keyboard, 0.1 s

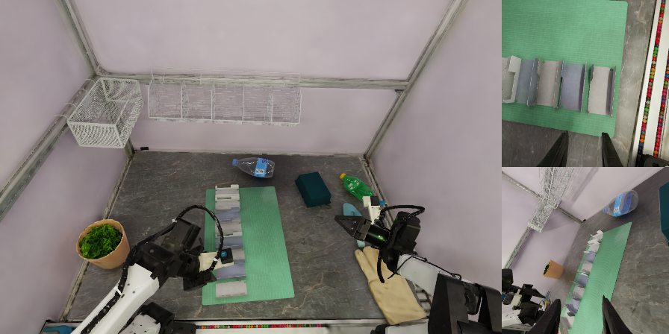R 327 704 409, -81 15 56, 41 83 38, 40. L -73 750 248, 50 86 14, 20 4 -98, 30. Camera 881, 4 75 66, 100 -6 0

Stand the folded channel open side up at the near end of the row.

R> x1 L> a6 r3 w1
